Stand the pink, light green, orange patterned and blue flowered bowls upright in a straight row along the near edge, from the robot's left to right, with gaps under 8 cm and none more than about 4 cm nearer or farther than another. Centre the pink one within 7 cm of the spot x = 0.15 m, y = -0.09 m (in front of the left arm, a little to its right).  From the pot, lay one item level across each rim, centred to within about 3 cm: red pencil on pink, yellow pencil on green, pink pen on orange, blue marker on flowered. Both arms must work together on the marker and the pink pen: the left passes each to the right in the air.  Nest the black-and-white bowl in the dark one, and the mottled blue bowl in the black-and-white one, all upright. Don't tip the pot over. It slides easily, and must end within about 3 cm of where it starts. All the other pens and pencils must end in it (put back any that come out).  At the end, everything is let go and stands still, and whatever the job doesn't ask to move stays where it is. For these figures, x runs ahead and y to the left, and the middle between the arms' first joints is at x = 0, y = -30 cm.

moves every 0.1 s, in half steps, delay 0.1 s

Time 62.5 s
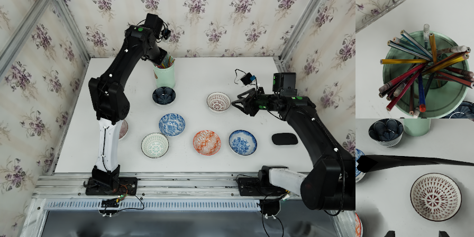C558 R553661369438558553566501575038 L476655422507586551584522451012

L501542496490502507500
L501536496491502506500
L500522497495500504500
L498510496
hold
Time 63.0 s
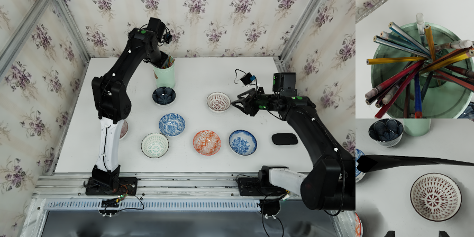C558 R553661369438558553566501575038 L476661422505588547583523449012

hold
L502492501
L502490501
L502490501
L502490501
L500492500
L499490502
L499492502
L499492502
L500492503
L500492500
L500492500
L500492500
L500494500
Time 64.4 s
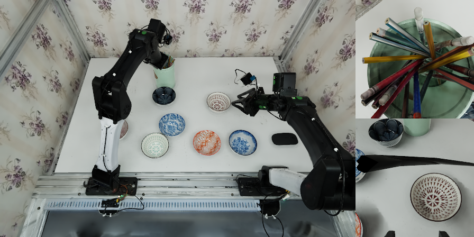C558 R553661369438558553566501575038 L476662422505588547583523448012

L500494500
L500494500
L503494500500498497500
L504494498
L507496498
L507498500
L509500502
L508504503
L508508506
L507514508
L508516509
L508518509
L508522509
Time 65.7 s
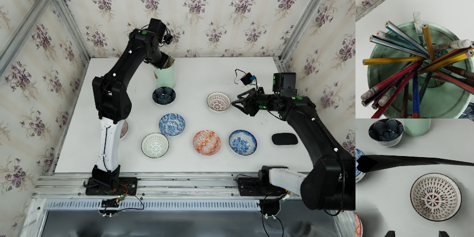C558 R553661369438558553566501575038 L476661422505588547583523449012

L508524509
L507526508
L506528505
L505528504
L505528504
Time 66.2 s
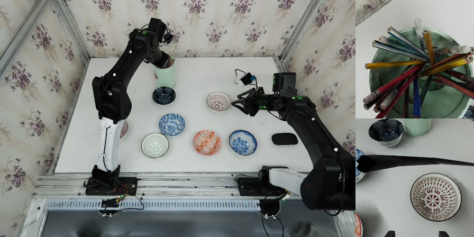C558 R553661369438558553566501575038 L477661423506587549583523449012

L504530501
L504530501494498501500
L504528501
L503524502
L502522504
L500518503
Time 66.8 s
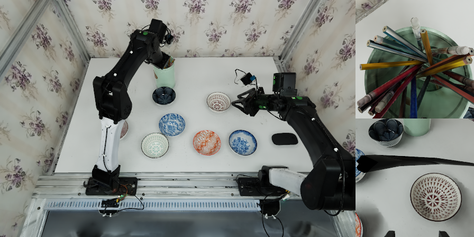C558 R553661369438558553566501575038 L477663423506588548583522449012

L500508503
hold
hold
hold
hold
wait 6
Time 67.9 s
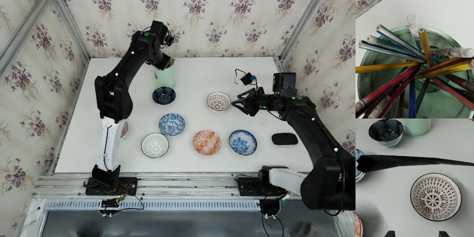C558 R553661369438558553566501575038 L478664423505588547583522449012

hold
hold
hold
L500502500
L500502500
L500504500
hold
hold
hold
hold
L500504500
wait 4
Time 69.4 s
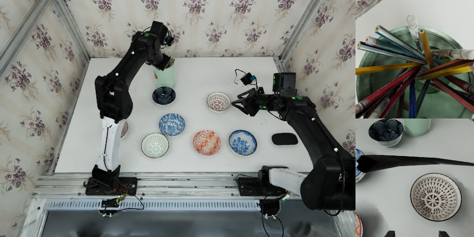C558 R553661369438558553566501575038 L478665424505588547583522450012

hold
hold
L500498497500500500488
L500498497500500500488
L498498496500500500495
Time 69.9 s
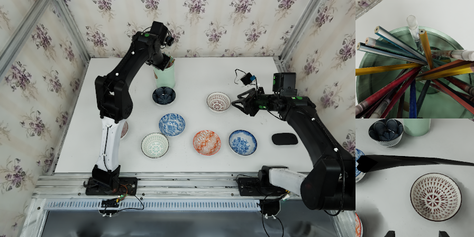C558 R553661369438558553566501575038 L478665424505588547583522450005

L501498496
L500498497
L500498497
L501498496
L500498497
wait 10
R475494514509488502500 L500490497
R448486526516476505500 L499482494503500500496
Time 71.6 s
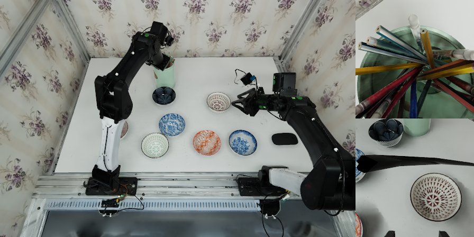C558 R553661369438558553566501575038 L477665424505588548583523450005

R450484527516478505500 L500480497
R437472535522472507500 L500470493
R432456542530468507500 L502460491
R439458539530470507500 L502458494507500498496
R433460540531468508500 L503444490510500497496
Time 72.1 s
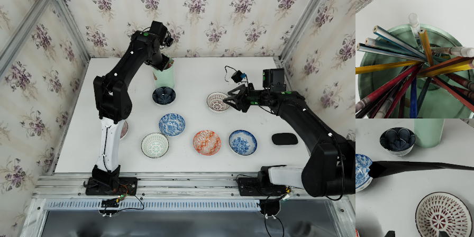C558 R543660374430554547554498584038 L476664421504589545583522449005

R429460539531466508500 L505430486512500497496
R437462535527470507500 L506432489514500495496
R433460537528466509500 L505422484515500496496
R428458536530464510500 L503416480516498495496
R437464531528468509500 L504428488516498495496
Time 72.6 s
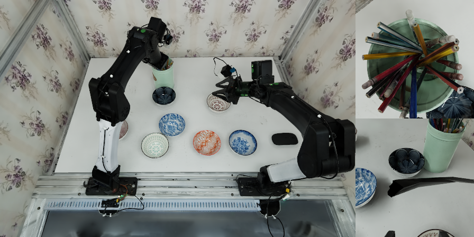C558 R532657381420546539539489591038 L476657415504589545583522448005

R431466529528466509500 L501420481516498495496
R429464529528464509500 L501414476518496496496
R436466530526468509500 L500426483515496496496
R434468528526468509500 L501414478521496495496
R435472524526466509500 L498408476522496497496
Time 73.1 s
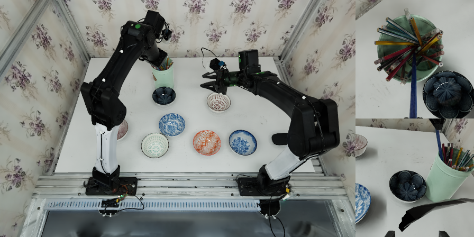C558 R519652388412538529522478595038 L476646408505588548583523448005

R438472524524468508500 L497416478521496495496
R435474524524468508500 L497414473522496497496
R433476523524466508500 L496412472524496495496
R437478521522468507500 L497416473524496495496
R432482522521464505500 L499418472521504488496
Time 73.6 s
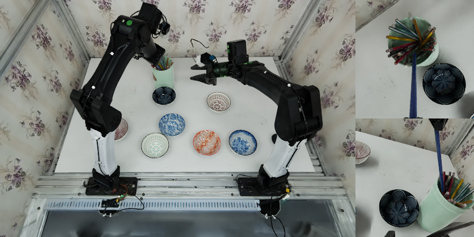C558 R508648394406530517506465594038 L475633400506584554583526450005

R429486519520462507500 L501426471520510483496
R442492514514468505500 L505446484516512482496
R464504498506478502500 L513470490509522477496
R485510486500488500500 L518486503507532470496
R495508486497492500500 L518510506506538465496
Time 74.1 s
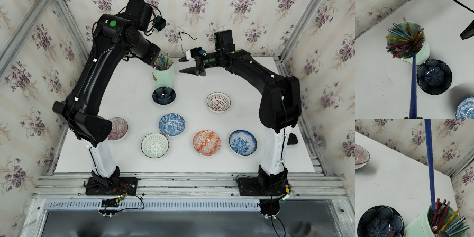C558 R498644399404526505492454589038 L474624390517581556581521445005

R494506491497494500500 L524514508507540463496
R494506491497494500500 L530500513515534466496
R494506491 L535488521520530470496
R495504494 L529486524519526474496
R495504496 L522488524518522479496
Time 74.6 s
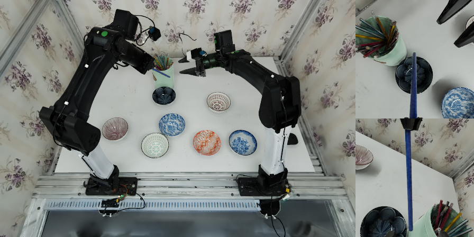C558 R498645398403526503491454588038 L474631387539580546573504432005

R496504499 L518488523519518481496
L516490522518516483496
L515488521518514483496
L512488524518512483496
L511486523516512485496
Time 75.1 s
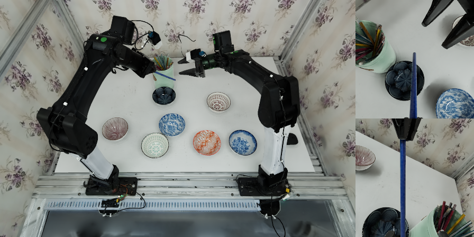C558 R497645398403526502490455589038 L476635386548577542567498426005

L509482524517508488496
L509476524517506490496
L509476524518504493496
L507476525518504493496
L507478525516504495496
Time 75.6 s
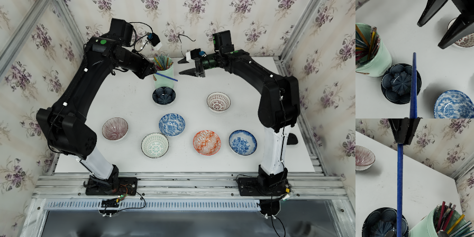C558 R497645398403526502490455589038 L476636386552575541565496424005

L505478524516504495496
L505480521514502495496
L502484517511502496496
L502490511507500498496
L501496506
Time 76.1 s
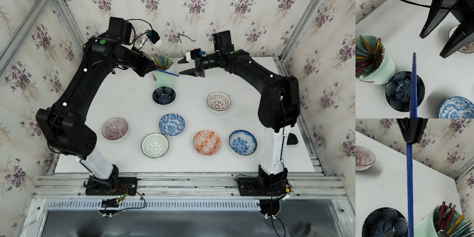C558 R497645398403526502490455589038 L477634388555571544563500423005

hold
hold
hold
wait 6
R481506499
R465510497
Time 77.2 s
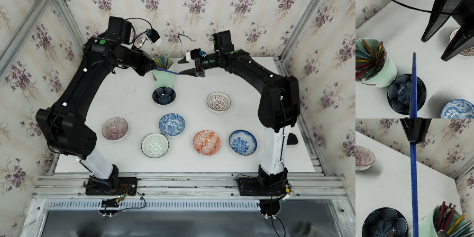C558 R497645398403526502489455589038 L477633389555570545563500423005

R466510499
R466514502498504499494
R472514507500506497494
R476512509501506498500
R477512508498506499500
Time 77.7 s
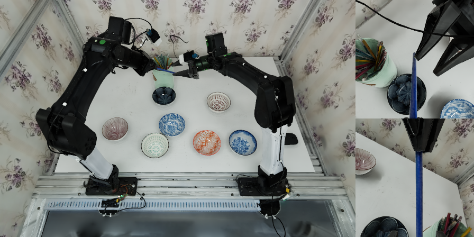C558 R490646396403525500487454588033 L477633389555570545563500423005

R480512510498506499492
R483510512498506499492
R484508511498506499495
R484504511498506499500
R486502509500506500493
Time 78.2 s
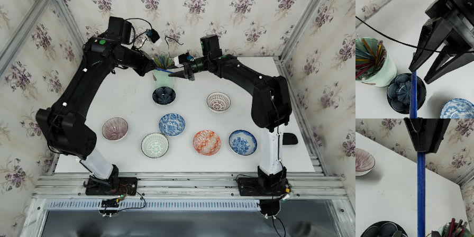C558 R486649396403526499487454588025 L477633389555570545563500423005

R487500510500506500493
R493500510500506500479
R497502510500506500482
R498502509498504499495 L500498503
R498502509 L500496503
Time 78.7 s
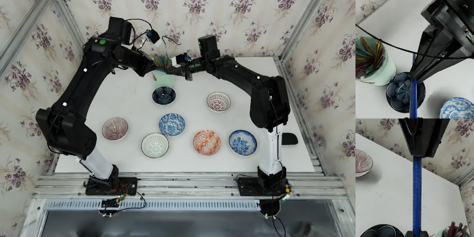C558 R484649396403525500488454588005 L477634388555571545563500423005

R501502508 L500496503
R501502508 L500496503
R502502507 L500496503
R501502506 L502496501
R501502506 L502498501
R501502506
R501502506
R502502504
R502502504
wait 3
L502498501500502500520
L502498501500500500520
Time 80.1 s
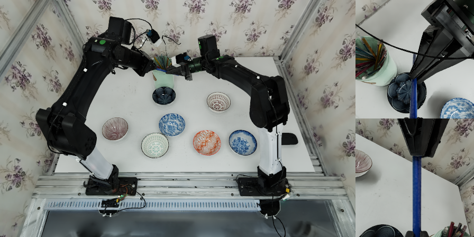C558 R484649396403525500488454588005 L477633389554571545564501423006

L501498498500500500515
R499496494 L500500500
R499494492506494502496
R499494492506494502496
R499494492506494502496
R499494492503496502496
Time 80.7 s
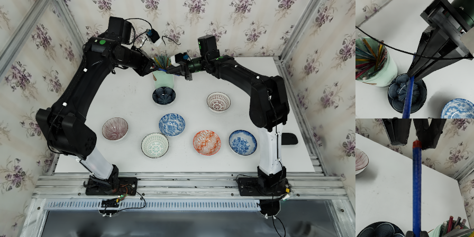C558 R484650398404527503491456589005 L477633389554571546564501423023

R500494493 L484484488
R499496494 L468468479
R522492494 L441480479497490500500
R543488492500500500496 L422496484497482500500
R553488489 L424516486495480504500
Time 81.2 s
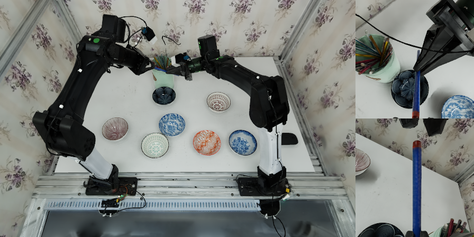C558 R484650397404526502489455588005 L471630388553570548567501425023

R565492473493508492496 L424540491490478503500
R567492457492514487496 L423550500489476504500
R566496442488516483496 L414554506489470504500
R548494459492514487496 L435536507494478505500
R549506461490518483496 L435532507496476505494
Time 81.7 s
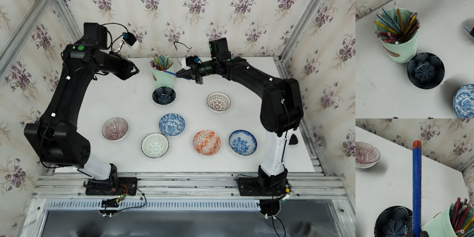C558 R495650392405531504491460591005 L456636386544573552577499437023

R554522461487522480496 L428532506496474505494
R567532453483526475496 L411542506495468504500
R553518465487522480496 L430534508496474505500
R554512468489522482496 L432534507496476505500
R557520463485522479496 L428536506496474505500
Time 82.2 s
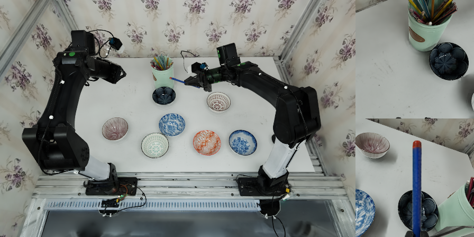C558 R504652384409541511496466594005 L444641387535575557586499449018

R569532451481526476496 L411542506495468504500
R556524462484522481496 L429534505495474504500
R559522457484524478496 L432534504495476504500
R565528453481526476496 L429536505495474504500
R572534446479528475496 L420542503494472505500
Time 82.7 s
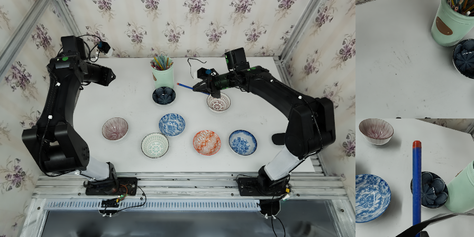C558 R513655377415551517502472596005 L431646388525576560593499462018

R577536443477530473496 L443534503494478505500
R580536440476530472496 L468524503495488504500
R577538443475530474496 L485518504496494502500
R580540440473530473496 L489520502494494501500
R579544437473530473496 L488520499494494501500
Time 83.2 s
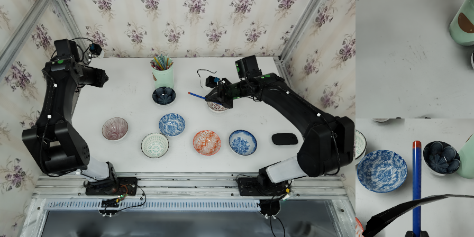C558 R525659367426563522513481597005 L424648388518576562596501471018

R576544437473530473496 L488520499494494501500
R579544434474530471496 L491520498494496501500
R582544434474530471496 L493516500
R580544435476530472496 L496510502
R580544432473530473496 L497506500
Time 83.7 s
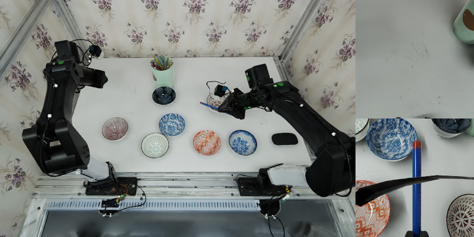C558 R538664357439575525525489596005 L423650388517578561596501473018

R582544429471530471496
R578544431473528473496
R581544428474528471496
R576544427473528473496
R573542432475526474496
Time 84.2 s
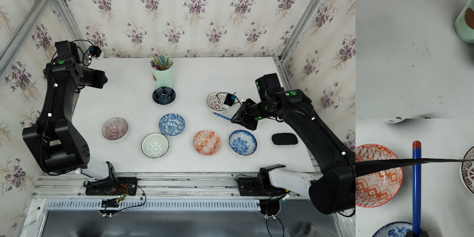C558 R551669347454585524538495592005 L423650388516578560596501473018

R559536444477522478496
R545540453481516481496
R536544462484514485496
R529546467487512488496
R527538473490512490496
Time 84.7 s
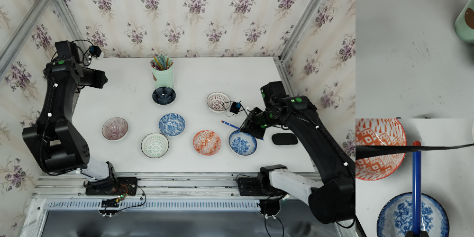C558 R559674340464591520546498589005 L423650388516578560596501473018

R522532477492510491496
R520528483494510491496
R519528484494508491496
R519528484496508492496
R518524486496508492496
